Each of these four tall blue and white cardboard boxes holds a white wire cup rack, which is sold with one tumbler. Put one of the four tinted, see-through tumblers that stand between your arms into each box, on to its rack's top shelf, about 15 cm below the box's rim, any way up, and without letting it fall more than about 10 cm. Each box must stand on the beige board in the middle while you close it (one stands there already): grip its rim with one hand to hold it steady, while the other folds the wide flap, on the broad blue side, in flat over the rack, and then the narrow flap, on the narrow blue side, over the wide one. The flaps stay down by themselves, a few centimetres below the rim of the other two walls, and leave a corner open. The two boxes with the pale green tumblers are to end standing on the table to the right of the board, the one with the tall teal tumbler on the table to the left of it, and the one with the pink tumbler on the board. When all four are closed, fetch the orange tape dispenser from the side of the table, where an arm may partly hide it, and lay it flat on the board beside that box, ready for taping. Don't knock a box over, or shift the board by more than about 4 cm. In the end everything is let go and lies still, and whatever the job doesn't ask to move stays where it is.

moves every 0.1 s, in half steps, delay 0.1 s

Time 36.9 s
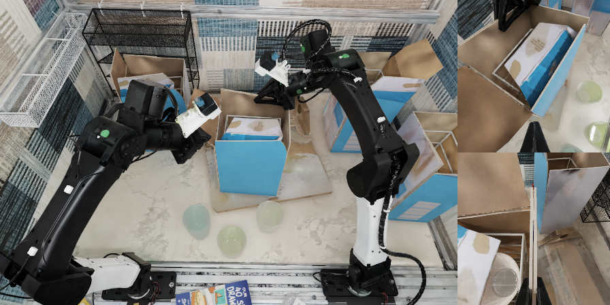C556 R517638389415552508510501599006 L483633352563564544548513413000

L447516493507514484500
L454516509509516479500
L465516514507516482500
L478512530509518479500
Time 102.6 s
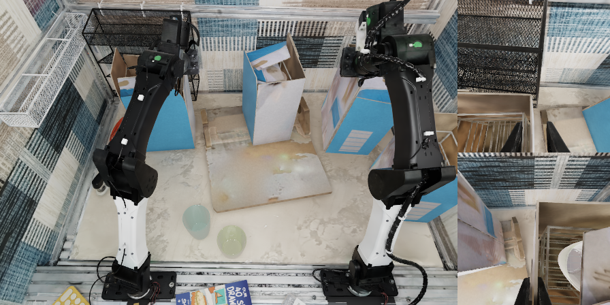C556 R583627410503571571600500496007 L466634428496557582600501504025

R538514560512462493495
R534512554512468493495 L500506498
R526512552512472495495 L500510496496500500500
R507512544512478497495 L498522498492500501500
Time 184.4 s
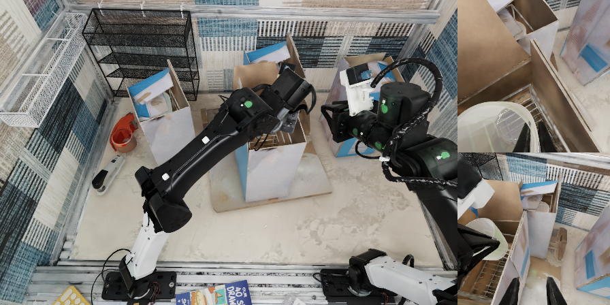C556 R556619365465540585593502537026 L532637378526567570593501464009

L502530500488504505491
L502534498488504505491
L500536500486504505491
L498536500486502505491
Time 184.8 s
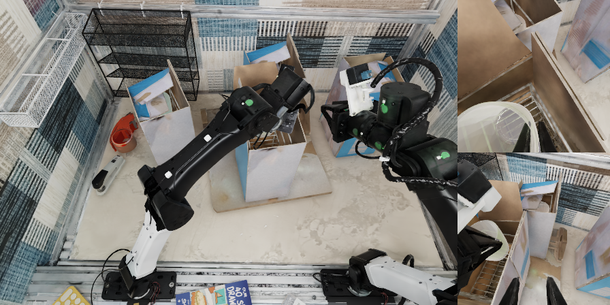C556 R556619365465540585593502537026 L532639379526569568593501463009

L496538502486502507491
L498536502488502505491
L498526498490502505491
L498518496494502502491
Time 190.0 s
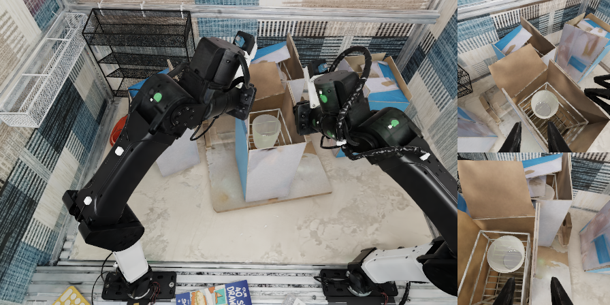C556 R542626371481557580598502521034 L507608368542555572585502448027

R497526512496510498500 L459506517504518498500
R503522510498508498500 L471512512502516498500
R503530512498508498500 L479512511504514498500
R503532512500506498500 L491506509506514496500
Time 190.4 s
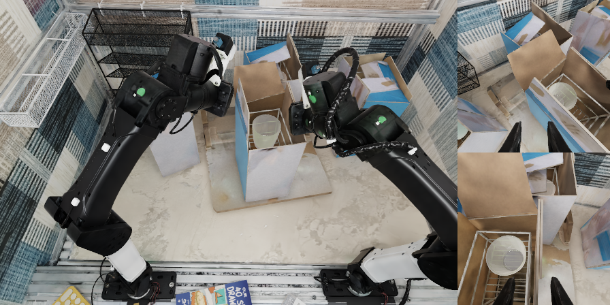C556 R541629372484559579598502519034 L498614373542559569585502447027

R501530514 L488508507506512498500
R503520512 L488502507506512496500
R503506510504504502500 L492494503508510495500
R505504510504504502500 L496490498510510495500
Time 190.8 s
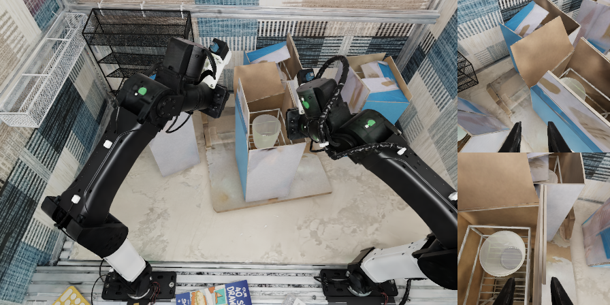C556 R541635373485561577598500518034 L496620377543562566583501445027

R505508510504504502500 L500488496510510495500
R507512508 L500486496510510495500
R509512507 L498486498510508495500
R509506507504504502500 L498488498508508495500
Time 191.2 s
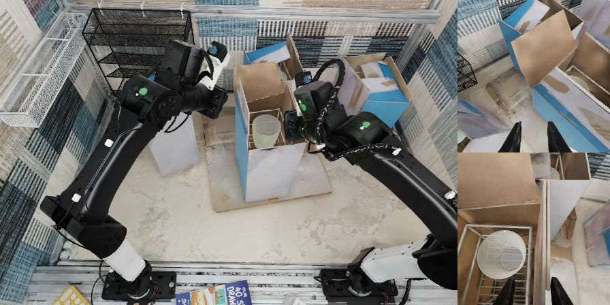C556 R540638373486562577598500518034 L495622378544563564582501443027

R509504507504504502500 L498490496508506495500
R509500507504504502500 L500486494508506495500
R508496505504504502500 L499482492508506495500
R508494503 L501476490510506495500
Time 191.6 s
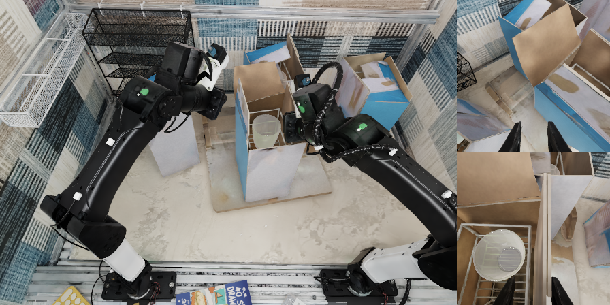C556 R540640374486562577598500518034 L495624379544563564582501443027

R508494503 L501476490510506495500
R508494503 L501476490510506495500
R508496503 L501476490510506495500
R508496501 L499478492508504495500
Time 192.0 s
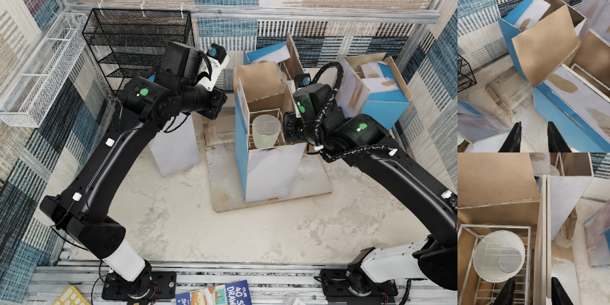C556 R540639374486561578598500518034 L495624379545563564582501442027

R506496502 L500484494506504496500
R504496502 L502494498
R504498502 L502504502
L502506502
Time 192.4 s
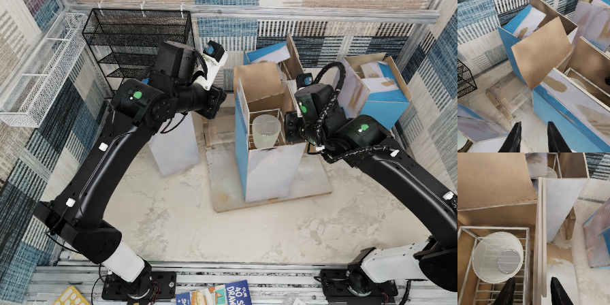C556 R541639374486560579599501517034 L495620377547559565580501440027

L500506502
L500506502
L500506502
L500504502
L500504502
L500504502
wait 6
R498500500500500500466 L500502502500500500473
R500500500500500500466 L500502502500500500473
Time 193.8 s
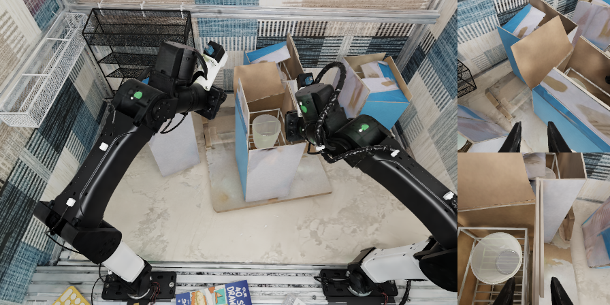C556 R541639375487560579599500516024 L495621377547559565580501440019

R498500500500500500486 L500502502500500500489
R496502498498498502495
R496502498498498502495
R496502498498498502495
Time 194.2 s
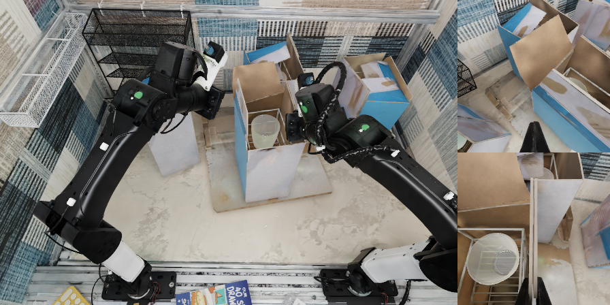C556 R542639375488560579599500516006 L494621378547559565580501440000

R494502498 L526498504500502500500
R496500498 L551498509500504502500
R496502500 L577500513496504504500
L589500510492500507500
L556500500492496507500
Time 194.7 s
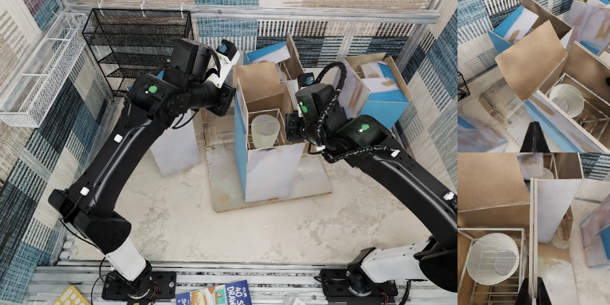C556 R542639375488560579599500515006 L503622381549560563578501438000

L542520495487492509500
L538538491481490513500
L548540495481492511500
R496500500 L552564493479494513500
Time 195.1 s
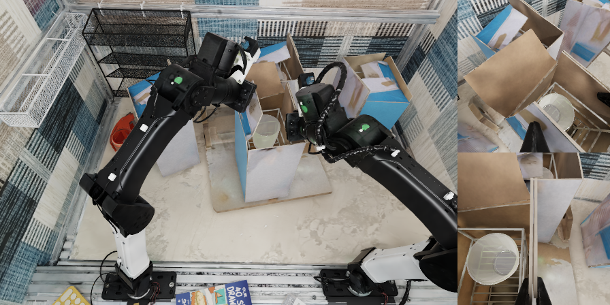C556 R542639375488560579599500515006 L513623383548564561578500438000

L539580487477494516500
L525574486481494513500
L519562487485496509500
L513556487490500507500
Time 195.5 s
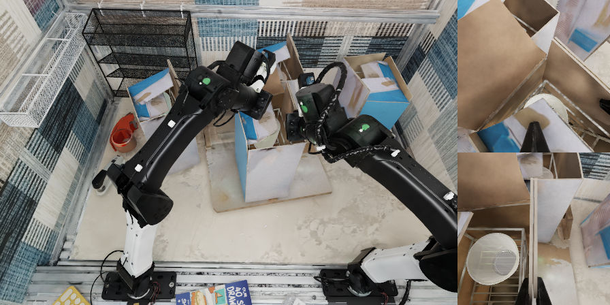C556 R542639375488560579599500515006 L521635382544572554579498438000

L513548491494502502500
L509532489
R496500500 L505520488
L505522488
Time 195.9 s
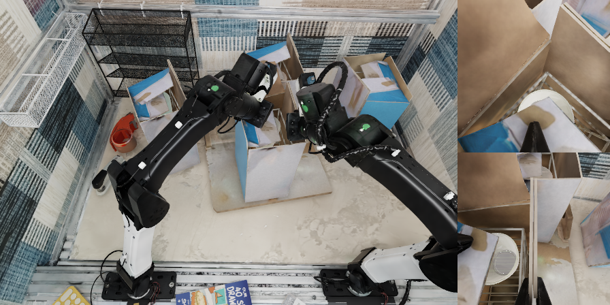C556 R542639375488560579599501515006 L522643383542574552579498438000

L505524490
L503504490494504504500
L501484492494506504500
L494468496494512502500
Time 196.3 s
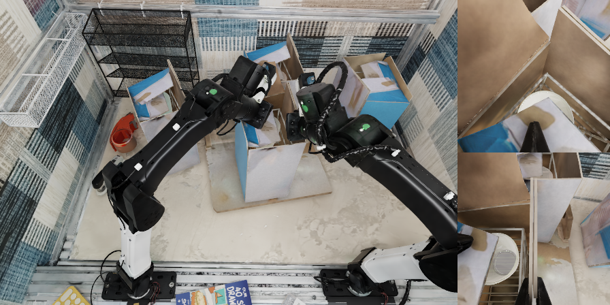C556 R542639375488560579599501515006 L522642383544573553578498438000

L484456497498516500500
L458452501500522498500
L442452508504528496500
L452468503502526498500
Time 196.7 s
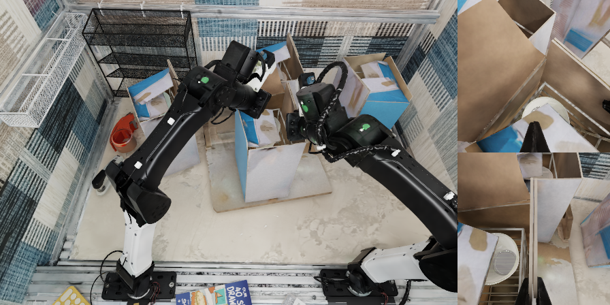C556 R542639375488560579599501515006 L520634385550570551574496433000

L450470501506528494500
L446464500511534489500
L450460495513532487500
L440448508519534481500
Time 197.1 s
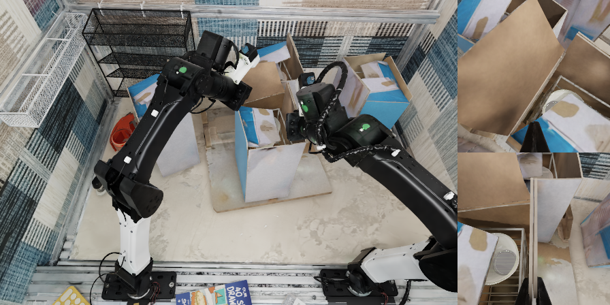C556 R542639375488560579599501515006 L508634391557569545566494425000

L445440514524538474500
L458448507522536476500
L465460518524538472500
L476464528526544470500
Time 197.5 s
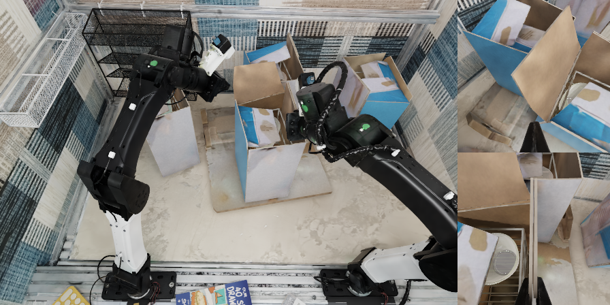C556 R542639375488560579599501515006 L498631397567561543558493419000

L491464517522538474500
L502476532522540472500
L519492543520542469500
L539498552520548465500
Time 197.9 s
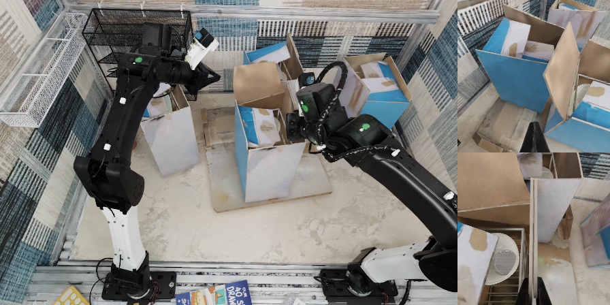C556 R542639375488560579599501515006 L494629404580547537545494411000

L550502553520548463500
L563496536518546463500
L573488515518546463500
L572476493514540467500
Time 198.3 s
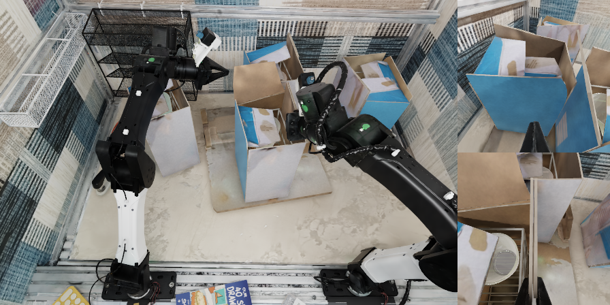C556 R542639375488560579599500515006 L500635415592531524526495404000

L571470481512536471500
L568470467511534477500
L564476464507532482500
L553484460503528488500
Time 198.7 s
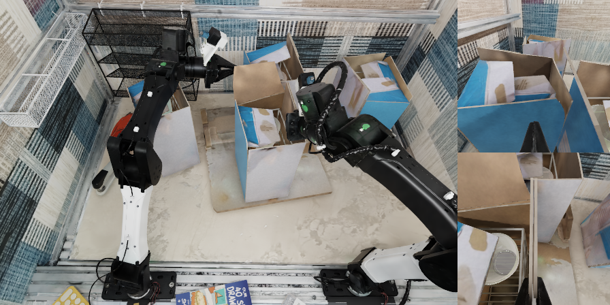C556 R542639375488560579599500515006 L509632414598517510510500400000

L545488457499524492500
L535478448500518496500
L526468440500514498500
L519462431498508504500
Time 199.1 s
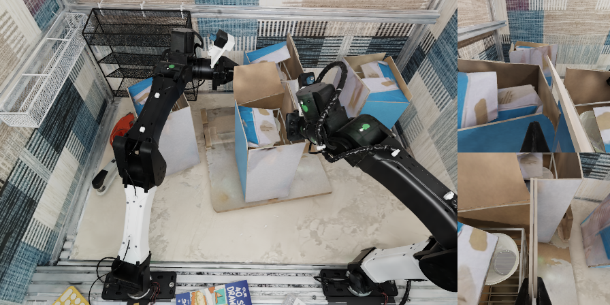C556 R542639375488560579599500515006 L513633411599515502503499400000

L513442417503504510500
L512434405507496522500
L513444399506488534500
L514464403501482542500
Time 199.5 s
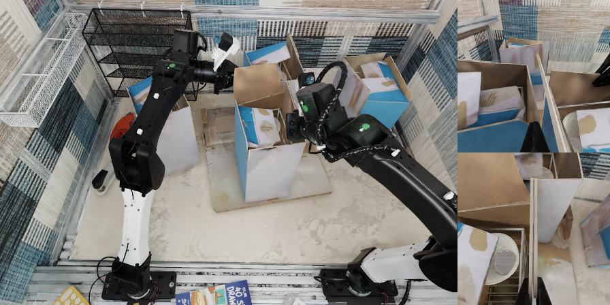C556 R542639375488560579599500515006 L515630403598520502502498400000

L512480407497478548500
L509502417493474551500
L503516424489470551500
L501526428485468551500
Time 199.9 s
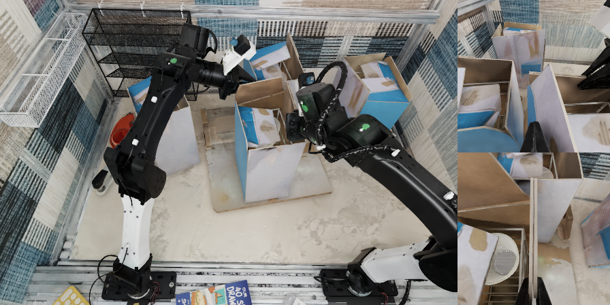C556 R542639375488560579599500515006 L519628392591540511511501401000

L499532432483464549500
L498540444481462545500
L495542454481464541500
L492534464482468533500
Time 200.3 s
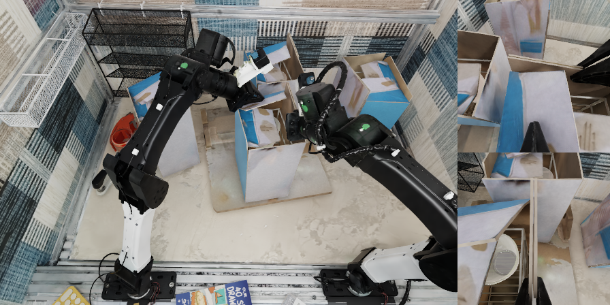C556 R542639375488560579599500515006 L522633384578560519525500403000

L488526471484472527500
L488520477485474521500
L491514479489478519500
L493512480489482515500
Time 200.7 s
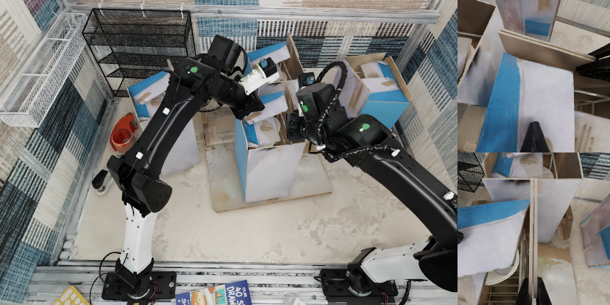C556 R542639375488560579599500515006 L522639382566571525537497407000

L495514480491486513500
L497518484491488511500
L499524484491490511500
L499522484493492511500
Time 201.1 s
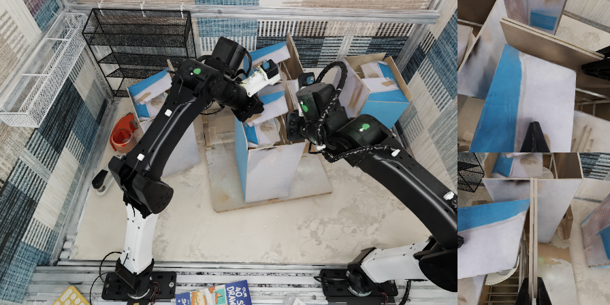C556 R542639375488560579599500515006 L522640381563573527542497409000

L499516484495494508500
L499516484495496508500
L499516484493498509500
L499516484493498509500
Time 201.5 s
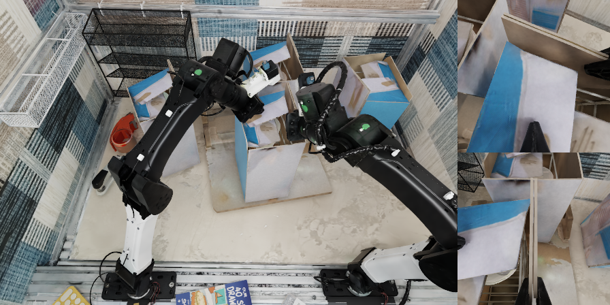C556 R542639375488560579599500515006 L522640381562573527544497410000

L499516484493498509500
L499516484492498507500
L499516484492500507500
L499516484492502505500
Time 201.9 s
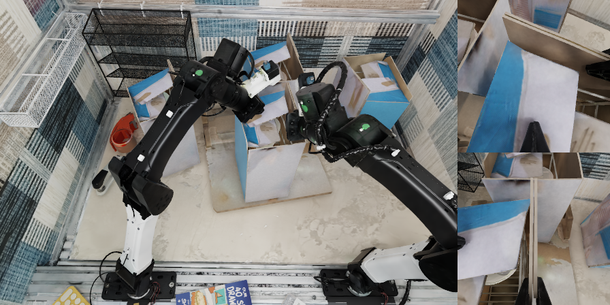C556 R542639375488560579599500515006 L522640381561574529545498411000

L499516486492502505500
L499516484492502505500
L497484484498502498540
L495454484505504490540
L499424478509506479540
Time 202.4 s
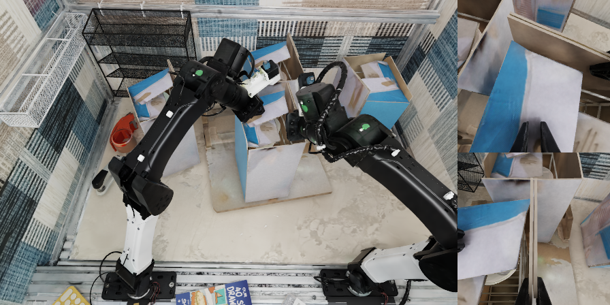C556 R542639375488560579599500515006 L521640381559575530547499412038

L501420480513508477540
L493392478518506471540
L481366481524504466529
L479372485524502466512
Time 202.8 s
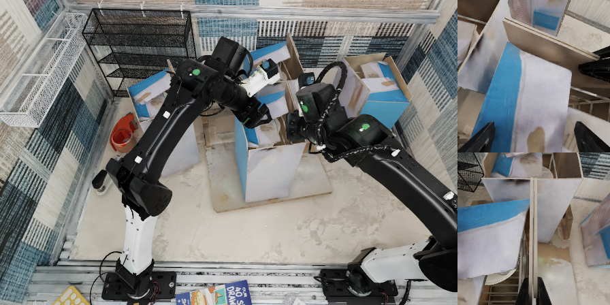C556 R542639375488560579599500515006 L521636379562573529545497411084

L467370488528498468505
L456372495530492468500
L433394490528486474500
L421414485529482478500
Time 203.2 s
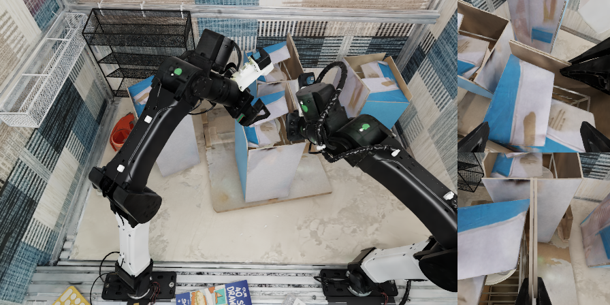C556 R542639375488560579599500515006 L516626375567566534547498412092

L423428485527482480500
R502498502502502500495 L423438489527480482500
R504496502 L424448495527478484500
R506496504504504498495 L417464493523476488500
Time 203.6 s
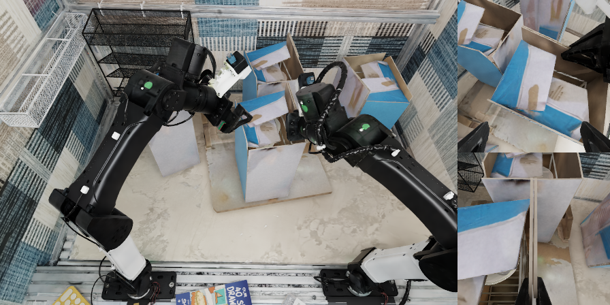C556 R542639375488560579599500515006 L504624369565564541554499416092

R506494504504504498495 L436460500523480488500
R518484503506510498495 L436462500523480488500
R532476504510516499495 L434470498523478490500
R544466503512520499495 L419484493520474493500
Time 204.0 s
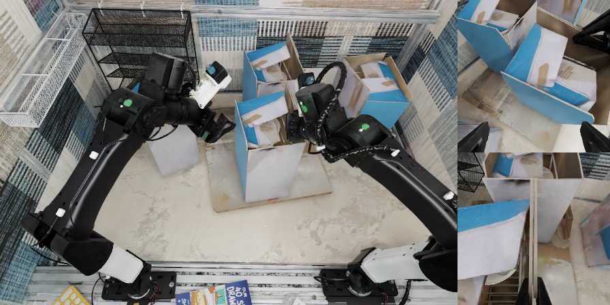C556 R542639375488560579599500515006 L494627366561564547561500421092

R542466503512520499495 L438470498521480491500
R548446499514524501495 L438468500523480490500
R554428494516528503495 L436476500522480493500
R560408492518532505495 L423492493518476495500
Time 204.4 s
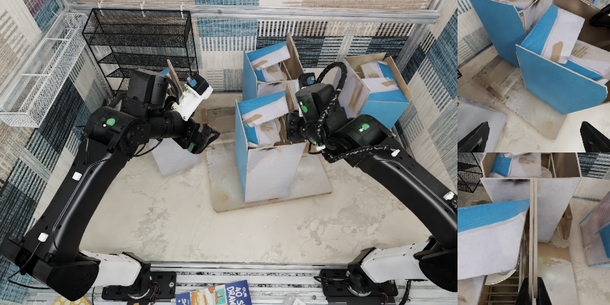C556 R543638374489560579599500513006 L484631362555565553569501427092

R552414493518528505495 L442480500520480493500
R563424484516532505495 L442480500522482493500
R574436471512534501495 L438484500522480495500
R588434460512538501495 L424496497518476497500
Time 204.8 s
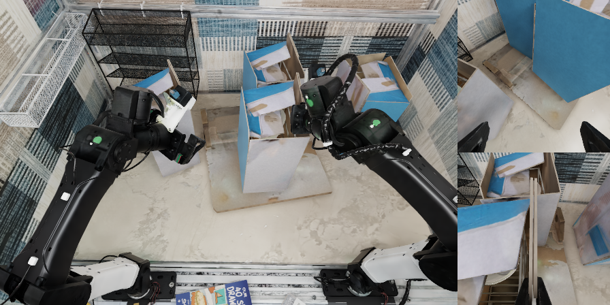C556 R545631374494557582600503506006 L474636359549566558576501435092

R599432451514542501495 L422496495520476497500
R609432445516544503495 L418496499520478497500
R616436440516546501495 L420500501520480499500
R618440438516546501495 L422500509522482501500
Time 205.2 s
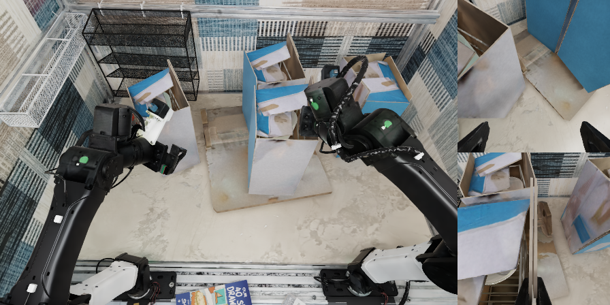C556 R552629369503559581600503494006 L460643356539567563585501447092

R616446440516546499495 L427500515522484503500
R616454440516546499495 L427498519522484503500
R599456451516538497495 L451484521524492502500
R599458451516538497495 L452484525524492502500
